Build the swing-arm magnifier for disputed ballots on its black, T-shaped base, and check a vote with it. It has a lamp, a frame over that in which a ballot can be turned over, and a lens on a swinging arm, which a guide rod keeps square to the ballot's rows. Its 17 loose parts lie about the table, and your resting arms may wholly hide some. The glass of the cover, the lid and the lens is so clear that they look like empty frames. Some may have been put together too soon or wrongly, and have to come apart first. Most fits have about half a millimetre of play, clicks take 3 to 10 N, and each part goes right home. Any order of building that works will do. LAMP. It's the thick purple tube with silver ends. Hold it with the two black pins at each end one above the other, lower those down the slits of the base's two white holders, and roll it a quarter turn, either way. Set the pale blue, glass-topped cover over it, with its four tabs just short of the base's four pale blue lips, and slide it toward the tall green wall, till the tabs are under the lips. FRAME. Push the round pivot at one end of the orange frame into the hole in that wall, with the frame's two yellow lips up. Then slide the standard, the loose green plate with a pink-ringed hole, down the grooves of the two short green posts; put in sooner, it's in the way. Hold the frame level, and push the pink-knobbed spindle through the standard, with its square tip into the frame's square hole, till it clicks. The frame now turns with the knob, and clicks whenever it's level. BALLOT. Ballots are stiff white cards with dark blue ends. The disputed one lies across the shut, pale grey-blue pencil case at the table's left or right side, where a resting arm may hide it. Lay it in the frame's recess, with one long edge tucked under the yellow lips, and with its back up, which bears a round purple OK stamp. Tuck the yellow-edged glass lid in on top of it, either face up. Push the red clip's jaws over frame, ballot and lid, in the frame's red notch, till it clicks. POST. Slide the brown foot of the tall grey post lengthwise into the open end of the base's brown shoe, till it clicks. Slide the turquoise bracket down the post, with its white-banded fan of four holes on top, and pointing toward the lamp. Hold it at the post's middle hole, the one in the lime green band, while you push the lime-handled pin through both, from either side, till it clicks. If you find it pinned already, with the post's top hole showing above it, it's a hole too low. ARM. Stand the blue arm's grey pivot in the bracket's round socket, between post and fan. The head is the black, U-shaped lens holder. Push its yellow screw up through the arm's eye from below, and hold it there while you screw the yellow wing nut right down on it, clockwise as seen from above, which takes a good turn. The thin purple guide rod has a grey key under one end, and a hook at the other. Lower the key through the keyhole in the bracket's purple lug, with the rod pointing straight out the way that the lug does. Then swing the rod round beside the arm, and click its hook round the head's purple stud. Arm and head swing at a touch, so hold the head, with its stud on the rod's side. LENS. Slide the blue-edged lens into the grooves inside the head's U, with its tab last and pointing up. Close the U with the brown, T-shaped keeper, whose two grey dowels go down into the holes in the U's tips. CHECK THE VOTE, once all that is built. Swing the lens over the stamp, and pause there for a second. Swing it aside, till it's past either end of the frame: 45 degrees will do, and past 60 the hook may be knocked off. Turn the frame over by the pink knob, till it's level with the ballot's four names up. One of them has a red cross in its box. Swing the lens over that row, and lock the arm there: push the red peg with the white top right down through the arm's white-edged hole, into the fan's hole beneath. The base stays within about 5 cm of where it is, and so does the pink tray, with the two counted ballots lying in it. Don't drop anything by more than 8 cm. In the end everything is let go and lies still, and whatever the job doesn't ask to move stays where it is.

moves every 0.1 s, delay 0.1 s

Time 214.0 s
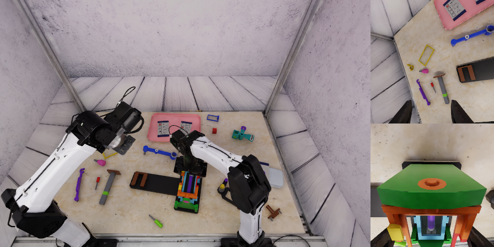C548 R507699350501600500599499484082 L440640357480580557582546466046

L484515512499477488500
L487518513498478487500
L489518513499478486500
L489518515499478485500
L489519515500478485500
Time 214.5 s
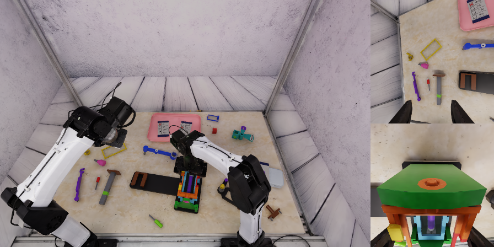C548 R507699350501600500599499484082 L430644361473582551593535493046

L490521516500478485500
L490524516499478486500
L490526517499477486500
L489527517500477486500
L489531517500477486500
